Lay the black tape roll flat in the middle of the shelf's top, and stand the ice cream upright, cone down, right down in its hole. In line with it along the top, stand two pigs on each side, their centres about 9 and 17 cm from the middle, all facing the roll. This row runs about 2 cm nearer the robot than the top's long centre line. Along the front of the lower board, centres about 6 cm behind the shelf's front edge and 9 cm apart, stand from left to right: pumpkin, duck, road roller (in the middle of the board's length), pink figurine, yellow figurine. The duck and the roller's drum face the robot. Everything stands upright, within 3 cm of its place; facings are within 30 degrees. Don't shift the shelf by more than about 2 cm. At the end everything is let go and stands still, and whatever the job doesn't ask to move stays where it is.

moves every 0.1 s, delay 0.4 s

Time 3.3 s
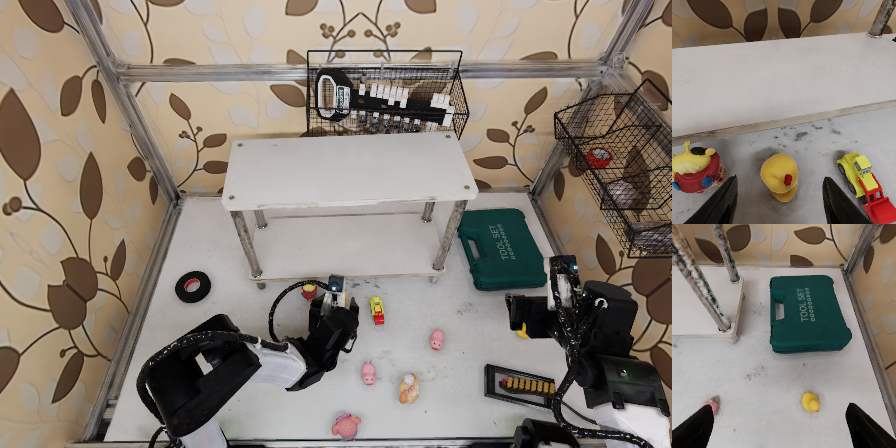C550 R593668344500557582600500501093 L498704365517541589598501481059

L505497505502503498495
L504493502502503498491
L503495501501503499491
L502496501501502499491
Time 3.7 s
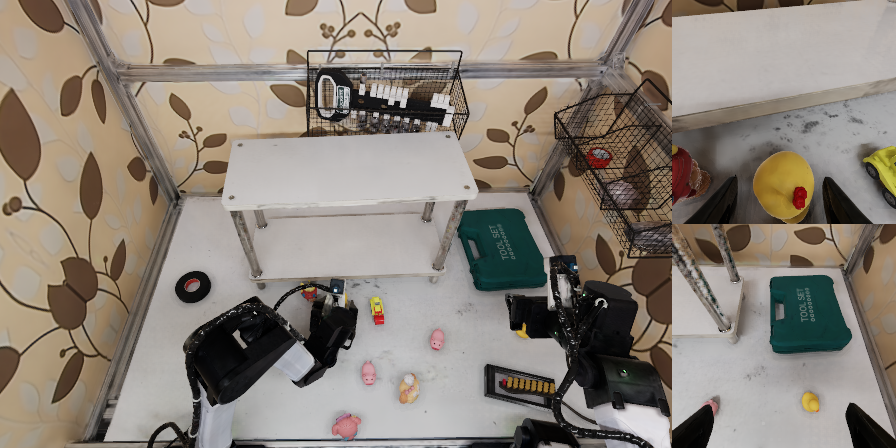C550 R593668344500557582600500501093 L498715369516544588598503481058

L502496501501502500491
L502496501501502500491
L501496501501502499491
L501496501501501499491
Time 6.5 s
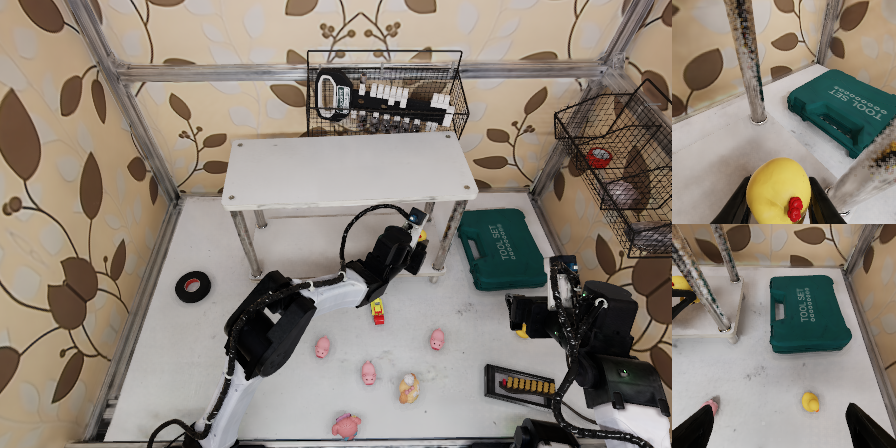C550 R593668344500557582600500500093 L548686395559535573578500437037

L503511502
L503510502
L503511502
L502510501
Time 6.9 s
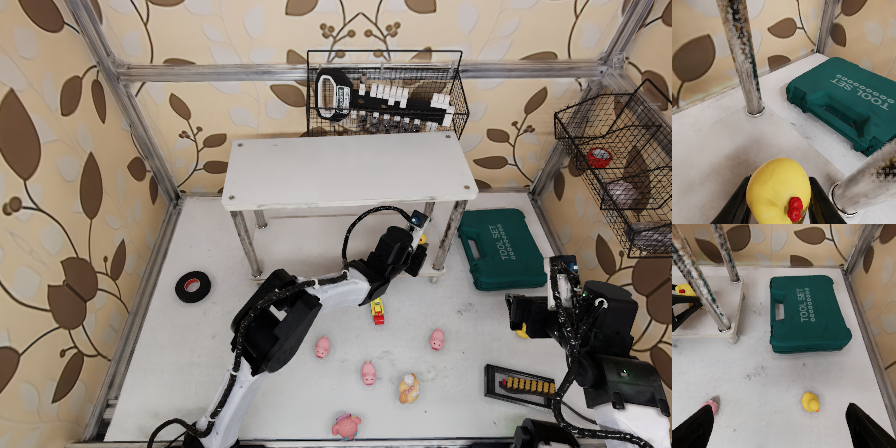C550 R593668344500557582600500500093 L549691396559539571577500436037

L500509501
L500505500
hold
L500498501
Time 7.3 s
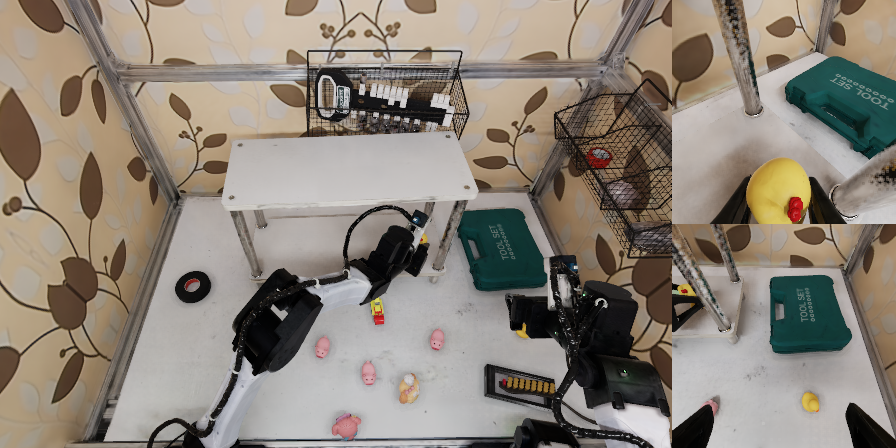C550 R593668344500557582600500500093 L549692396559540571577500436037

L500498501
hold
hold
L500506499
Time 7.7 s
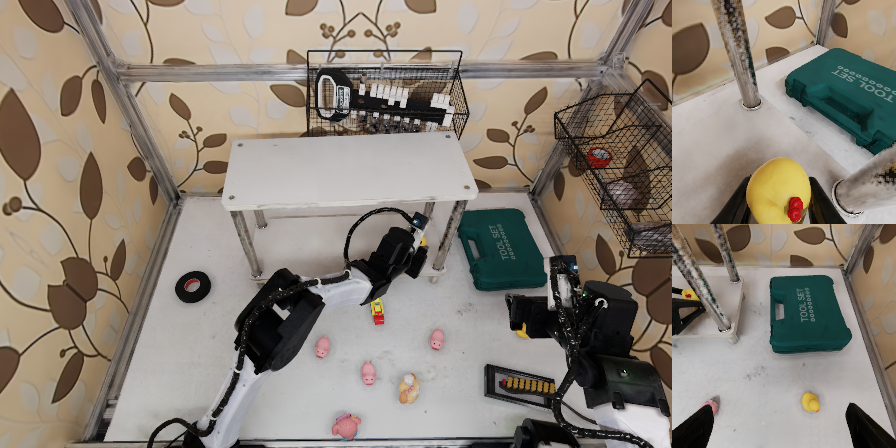C550 R593668344500557582600500500093 L549694396558542570577500436037

L500514498499500501500
L499517498
L499518498
L499513498499500501522
L499508498499500501522
L499506497500500500514
L499506498
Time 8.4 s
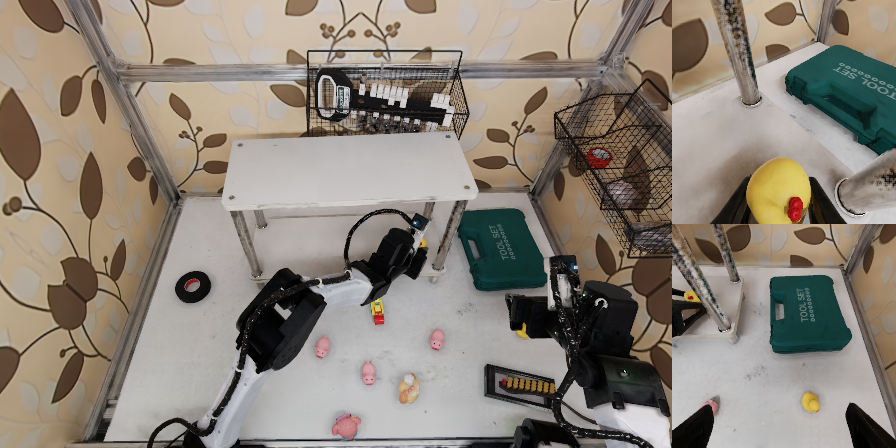C550 R593668344500557582600500500093 L549696397558542569577501436037

L499506497
L498507497
L498493497501500499500
L498477497502500497500
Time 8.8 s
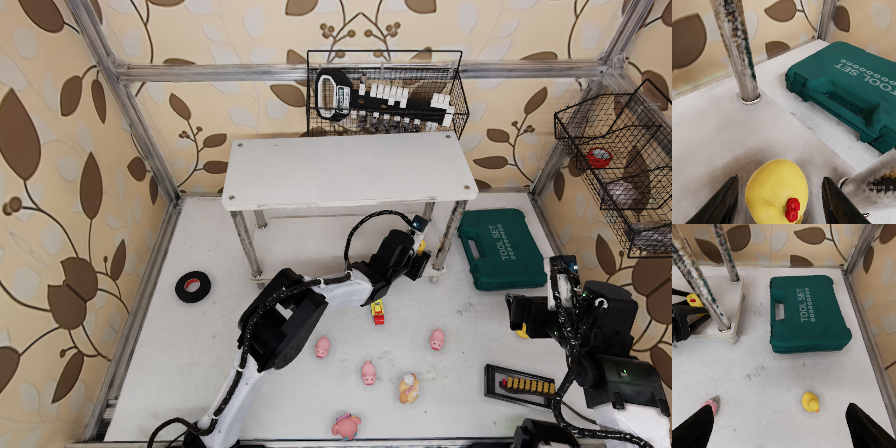C550 R593668344500557582600500500093 L549697397558543569577501436058

L500459498505500495500
L500442499507500493500
L490446495509501494500
L480455492510502496500
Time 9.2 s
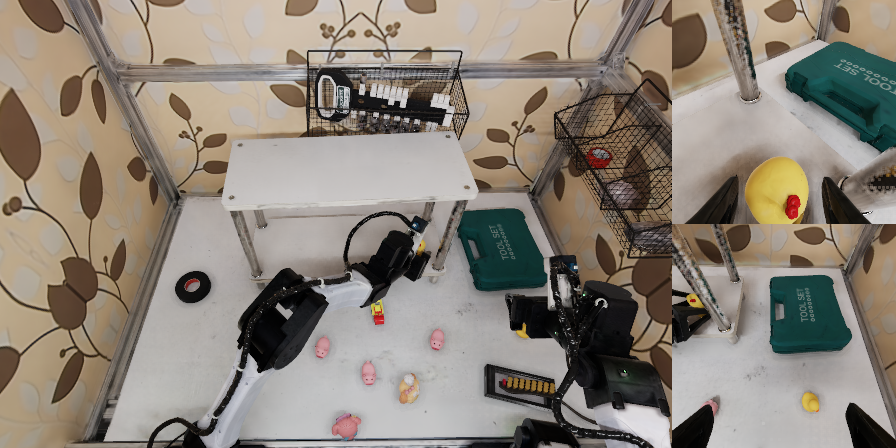C550 R593668344500557582600500500093 L549698396558542570577501436058

L461468485513504500509
L448476483515506502509
L436482479515506504519
L434480478516506504515
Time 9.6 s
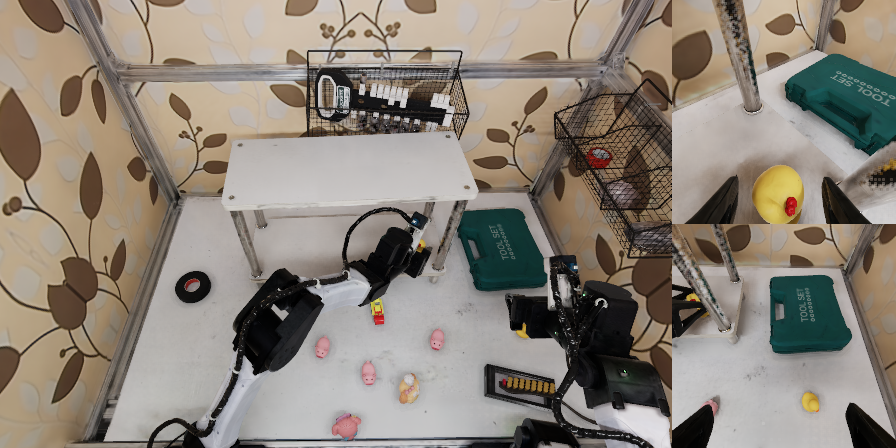C550 R593668344500557582600500500093 L548692396559538571576501435058

L434480476516506504520
L435484474515506505513
L435489472512505505507
L434492470510504506500
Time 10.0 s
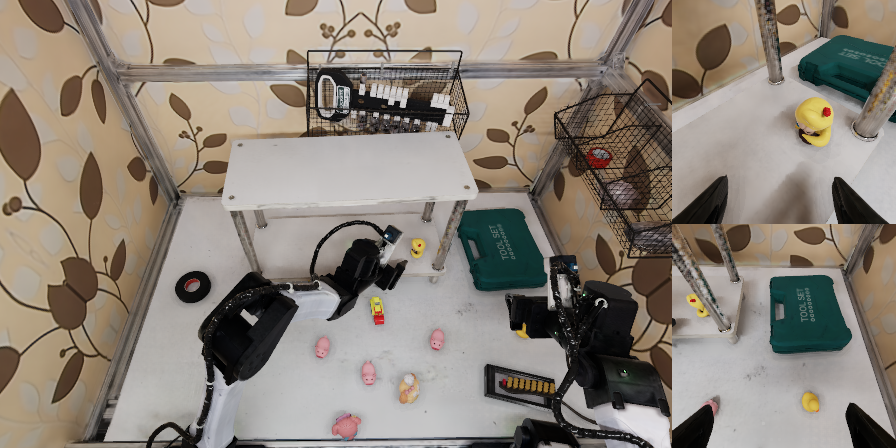C550 R593668344500557582600500500093 L529695389559539571574511433077

L434494467507502505500
L433496464504500504500
L434498461500497502500
L435499459497495501500
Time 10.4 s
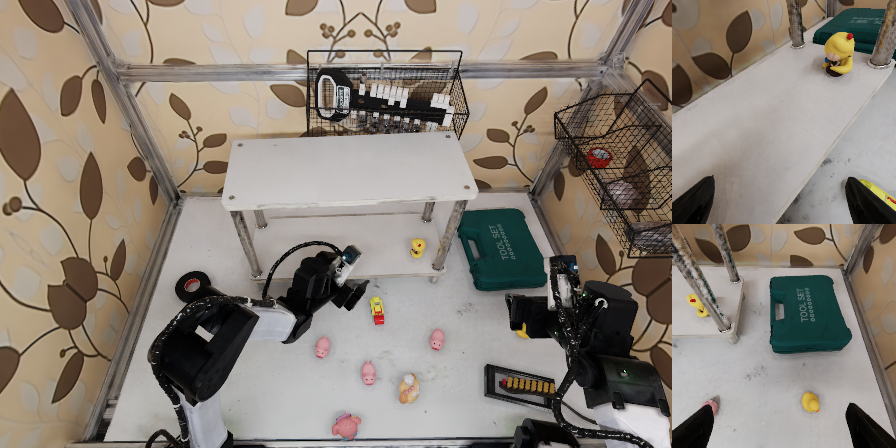C550 R593668344500557582600500500093 L501699378556540572571522433093

L437495464497493498500
L438492469498491495500
L436496481498489493500
L434502490498487492500
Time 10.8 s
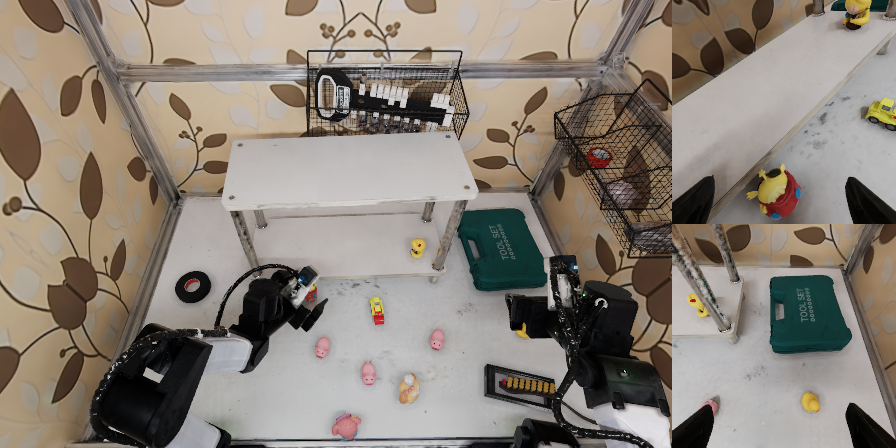C550 R593668344500557582600500500093 L476699367549541577575525438093

L432514497494486492500
L433521500492486491500
L434524503490487490500
L434518508492487490500
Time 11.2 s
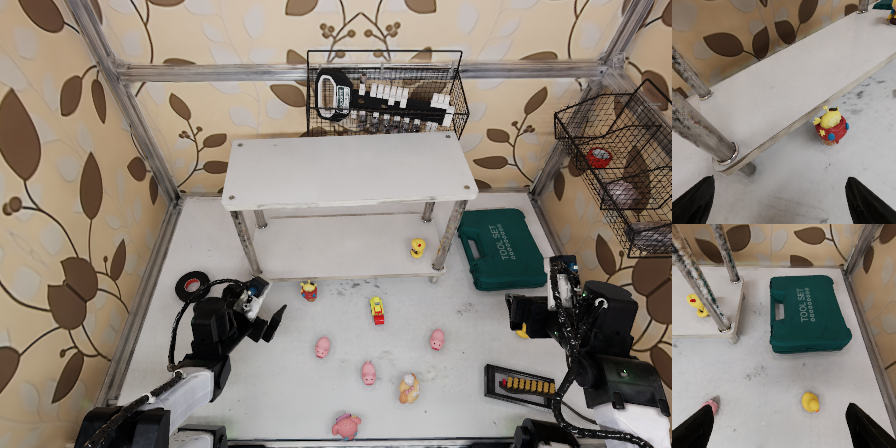C550 R593668344500557582600500500093 L454695362538537585585523452093

L437506515496488492500
L441502516498489493500
L451501517499491494500
L457501517500492496500
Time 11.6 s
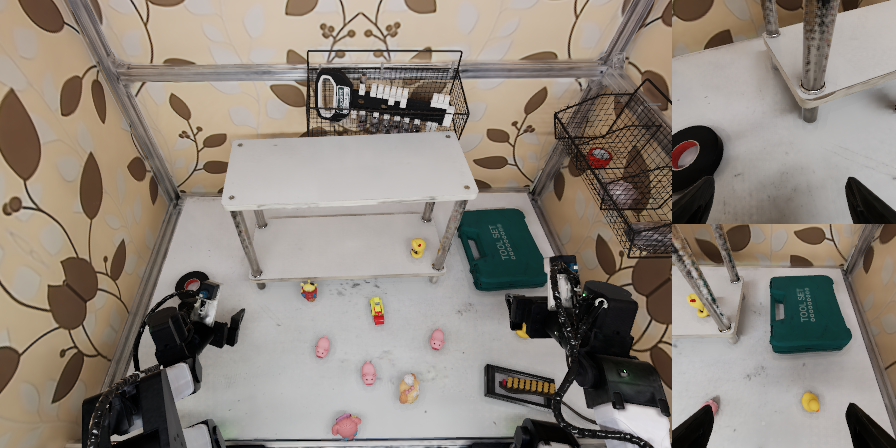C550 R593668344500557582600500500093 L427705361521545587596509473093

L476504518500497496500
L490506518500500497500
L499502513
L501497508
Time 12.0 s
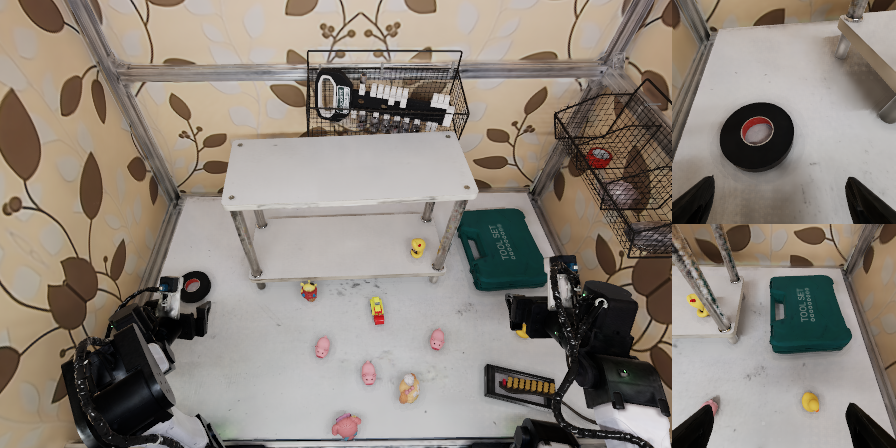C550 R593668344500557582600500500093 L406708366509548587599502488093

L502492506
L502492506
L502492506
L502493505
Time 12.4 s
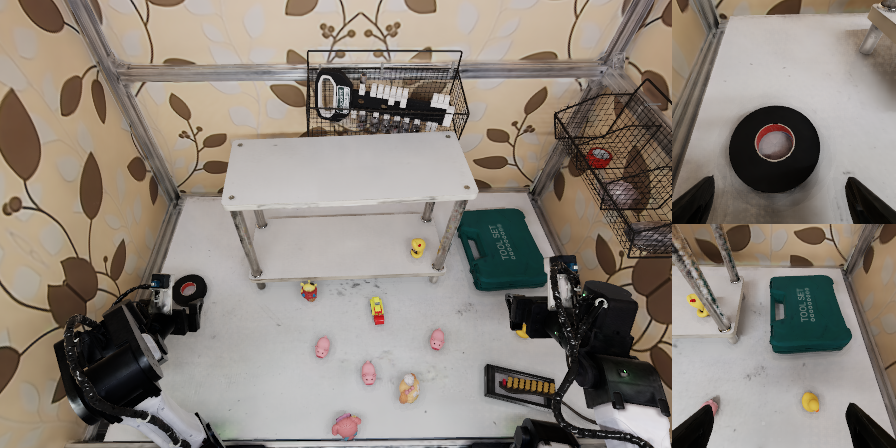C550 R593668344500557582600500500093 L401712369508550586600500491093

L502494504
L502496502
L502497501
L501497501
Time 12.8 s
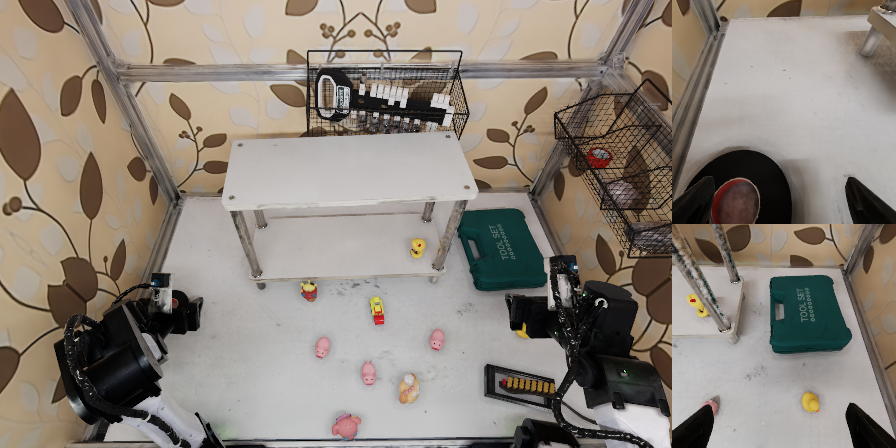C550 R593668344500557582600500500093 L400711370508549587600500491093

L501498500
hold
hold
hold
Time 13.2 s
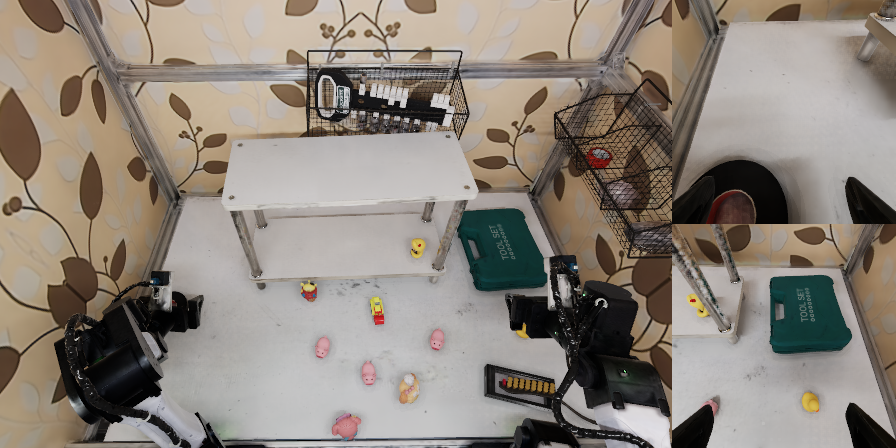C550 R593668344500557582600500500093 L401711370509548587600499490093

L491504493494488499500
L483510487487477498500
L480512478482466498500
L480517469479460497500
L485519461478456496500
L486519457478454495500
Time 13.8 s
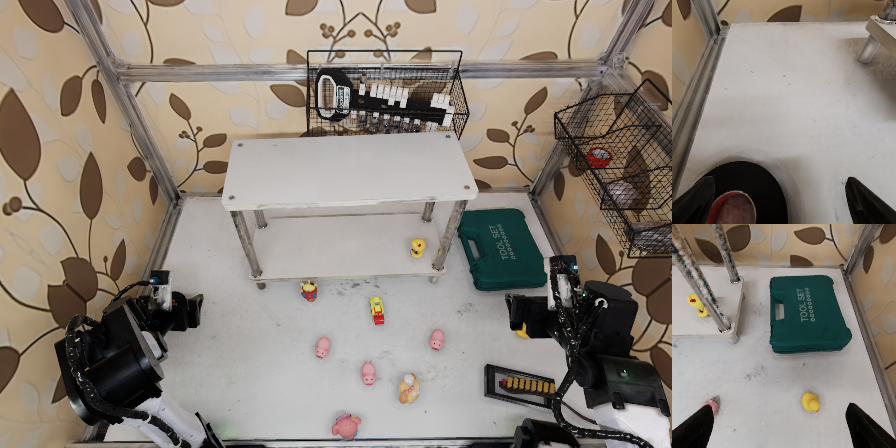C550 R593668344500557582600500500093 L400709371504550587600499496093

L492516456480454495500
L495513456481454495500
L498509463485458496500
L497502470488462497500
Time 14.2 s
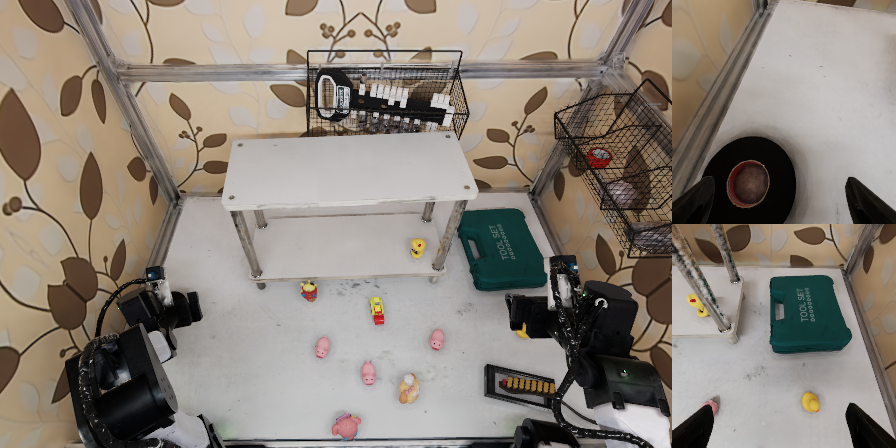C550 R593668344500557582600500500093 L398709366478562575596498529093

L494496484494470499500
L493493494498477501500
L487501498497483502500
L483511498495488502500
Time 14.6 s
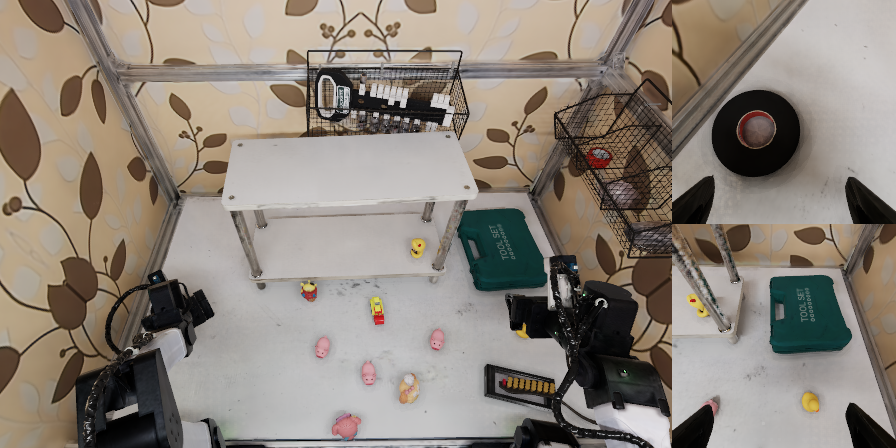C550 R593668344500557582600500500093 L402710359463573558583498556093

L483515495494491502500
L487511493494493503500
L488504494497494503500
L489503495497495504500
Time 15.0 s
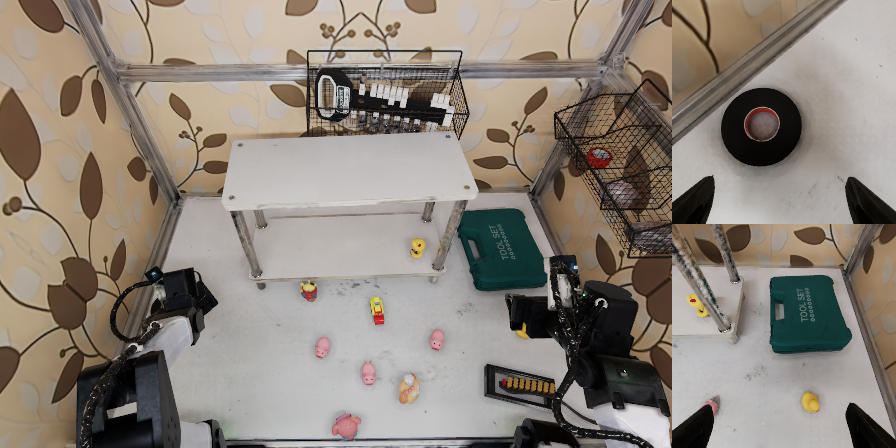C550 R593668344500557582600500500093 L403707360455574551572496569093

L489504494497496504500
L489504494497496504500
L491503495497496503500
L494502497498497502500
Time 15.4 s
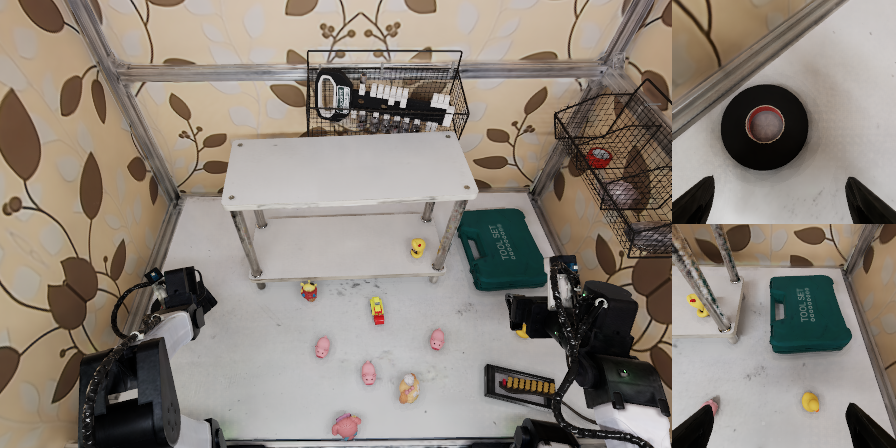C550 R593668344500557582600500500093 L402709360455576548570497571093

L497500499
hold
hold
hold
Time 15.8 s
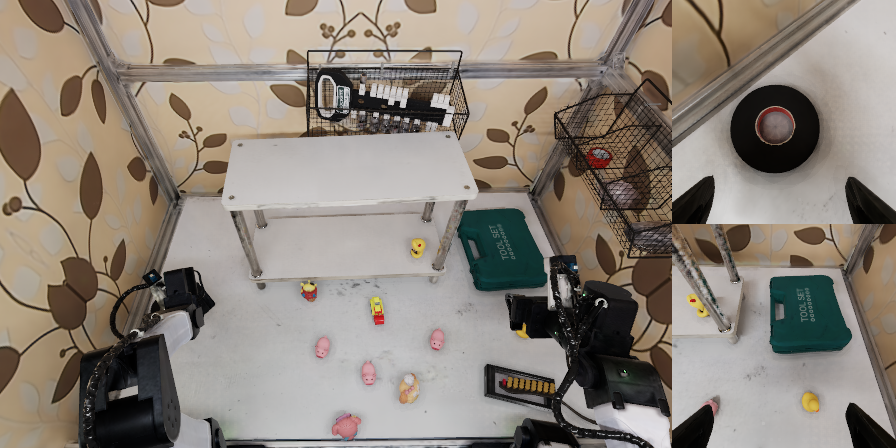C550 R593668344500557582600500500093 L400710359452576544568500574093

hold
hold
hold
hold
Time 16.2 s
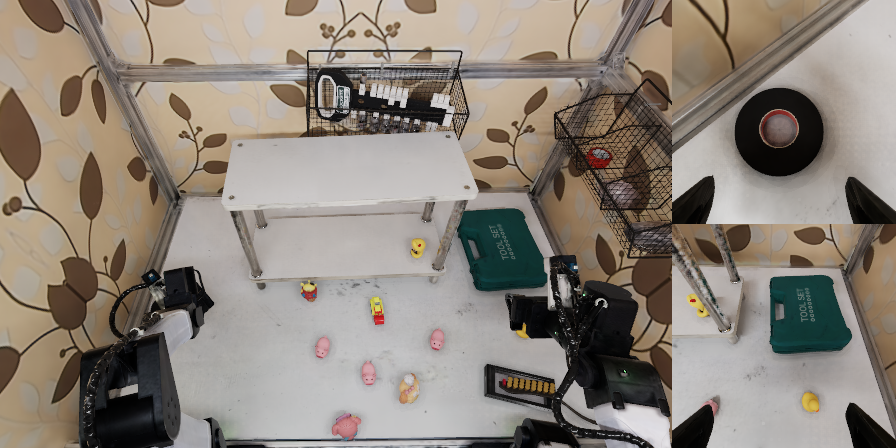C550 R593668344500557582600500500093 L399710359450575544567501574093

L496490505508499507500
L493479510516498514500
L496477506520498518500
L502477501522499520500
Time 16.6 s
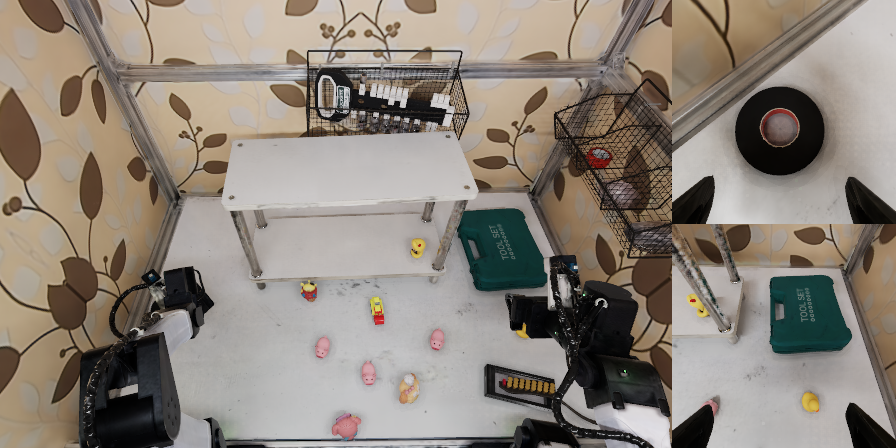C550 R593668344500557582600500500093 L399710359451575543567501574093

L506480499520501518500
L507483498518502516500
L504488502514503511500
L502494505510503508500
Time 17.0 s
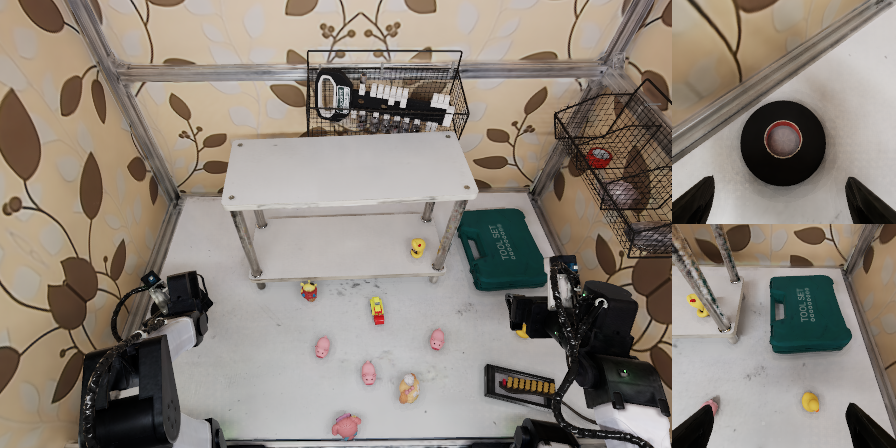C550 R593668344500557582600500500093 L398709359442566549565500576093

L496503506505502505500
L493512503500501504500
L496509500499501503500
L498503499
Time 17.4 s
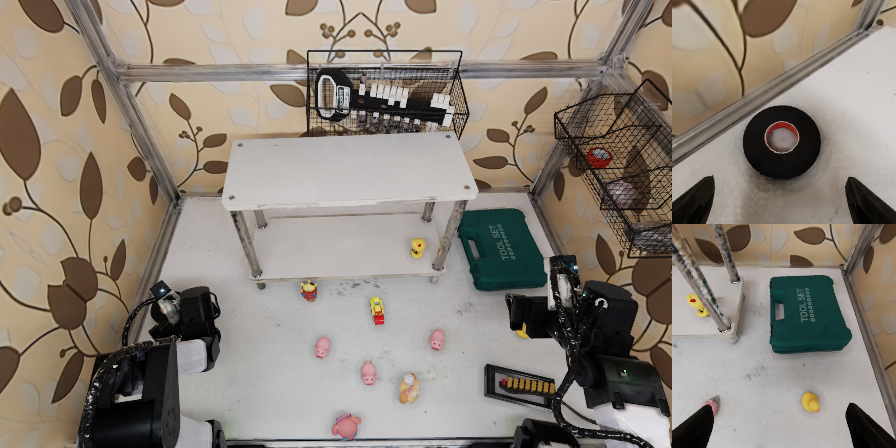C550 R593668344500557582600500500093 L400707358436550558566499575093

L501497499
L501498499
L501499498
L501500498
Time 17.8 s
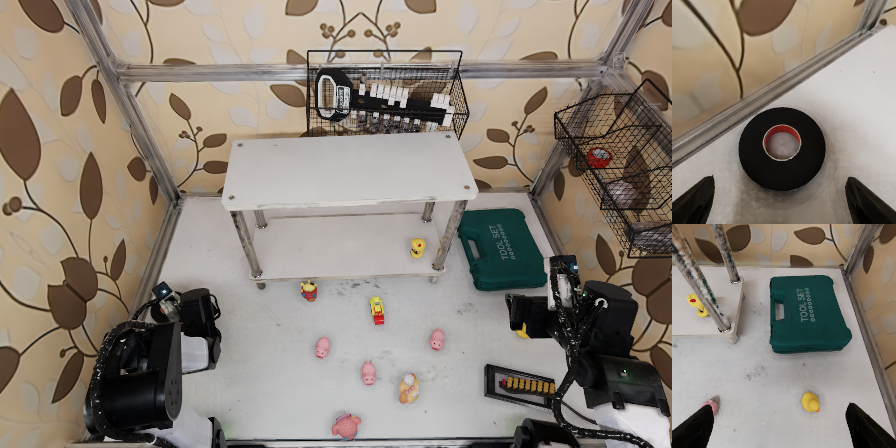C550 R593668344500557582600500500093 L398711359435550557566501575093

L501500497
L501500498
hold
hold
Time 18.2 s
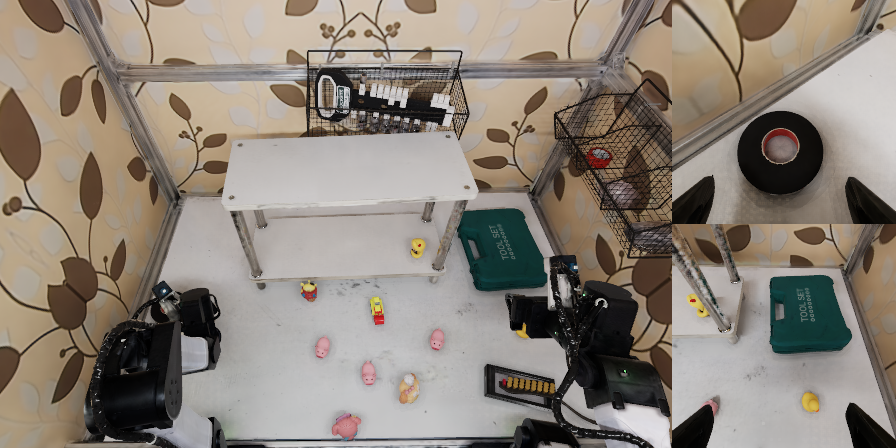C550 R593668344500557582600500500093 L398710359434549558566501575093

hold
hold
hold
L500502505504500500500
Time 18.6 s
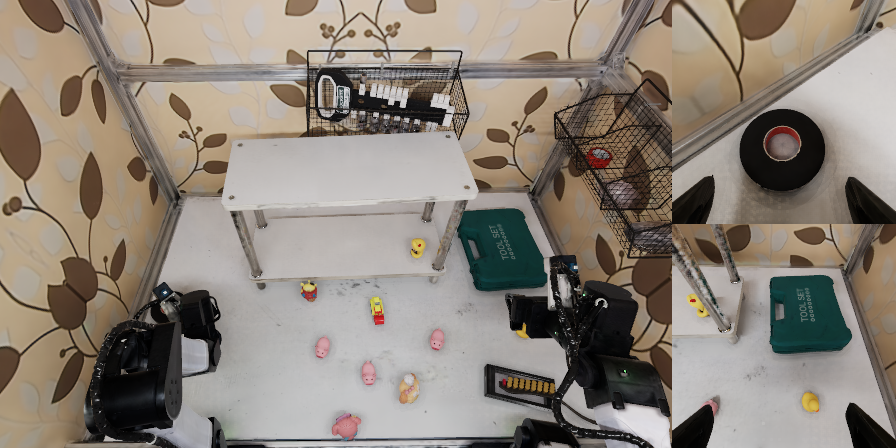C550 R593668344500557582600500500093 L398710359434548558567502574093

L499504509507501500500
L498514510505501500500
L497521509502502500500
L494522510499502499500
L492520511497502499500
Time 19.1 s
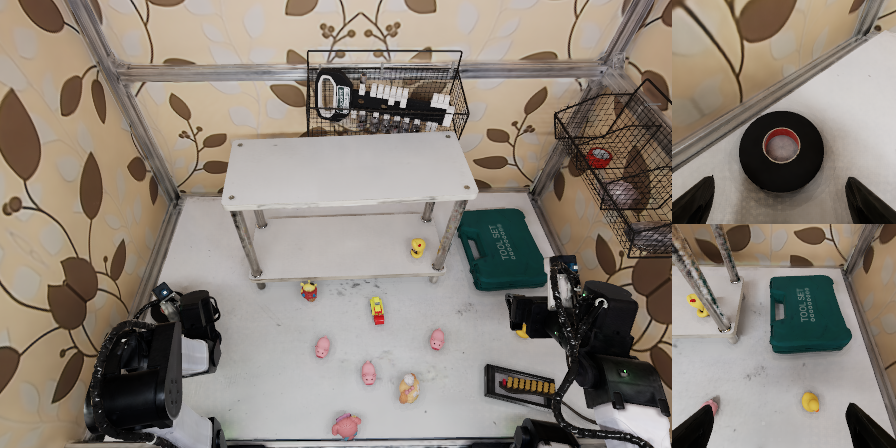C550 R593668344500557582600500500093 L398710359434547559567500574093

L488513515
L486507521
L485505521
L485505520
